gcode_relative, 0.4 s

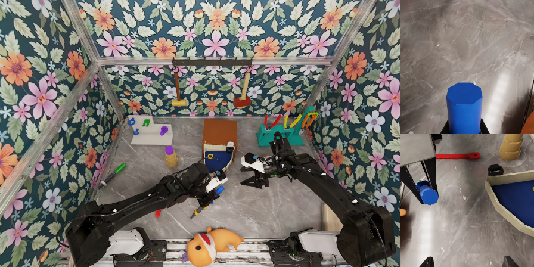R 237 -108 181, 4 81 -58, 99 -11 -8, 58. L 181 9 135, 17 -65 -74, -90 -40 15, 20. Camera -119 66 889, 64 1 -77, 0 -100 -1

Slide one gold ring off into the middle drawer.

T1 G91 G1 X-24.3 Y34.2 Z18.1 A9.7 B-2.7 C3.4 S57.4
T2 G91 G1 X2.9 Y4.1 Z16.3 A-9.2 B-2.6 C-2.3 S0.0
